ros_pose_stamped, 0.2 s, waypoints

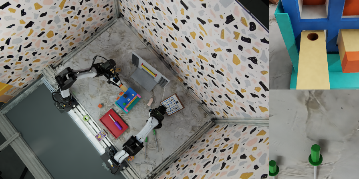R 359 -313 77, -21 -36 -91, 87 -50 -1, 35. L 374 94 101, 13 -90 -42, -99 -14 -1, 26. Camera 289 -169 1508, 10 12 -99, 76 -65 0
right_pose: {position: {x: 0.3587, y: -0.3126, z: 0.0769}, orientation: {x: 0.845, y: 0.489, z: -0.187, w: 0.104}}
right_gripper: {position: 0.0351}
left_pose: {position: {x: 0.3736, y: 0.0936, z: 0.1012}, orientation: {x: 0.633, y: -0.556, z: 0.410, w: 0.350}}
left_gripper: {position: 0.0255}

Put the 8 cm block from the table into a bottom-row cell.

right_pose: {position: {x: 0.3586, y: -0.3126, z: 0.0769}, orientation: {x: 0.845, y: 0.490, z: -0.187, w: 0.104}}
right_gripper: {position: 0.0361}
left_pose: {position: {x: 0.3755, y: 0.0837, z: 0.1019}, orientation: {x: 0.633, y: -0.555, z: 0.411, w: 0.350}}
left_gripper: {position: 0.0000}
